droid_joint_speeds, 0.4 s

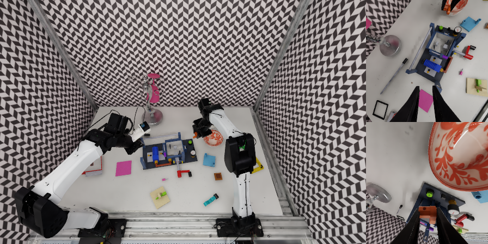R joints 16 123 109 -63 -16 75, 440 -134 100, 12 31 -94, -83 -48 -27, 30. L joints -21 79 73 -49 10 31, 322 148 200, 44 -36 -82, -79 -60 -15, 24. Camera -107 -60 880, 63 0 -77, 0 -100 -1

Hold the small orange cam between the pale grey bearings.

[0.07, -0.13, -0.12, 0.19, -0.36, 0.25, 0.78, -0.12, 0.00, 0.02, 0.17, 0.10, 0.21, 0.73]
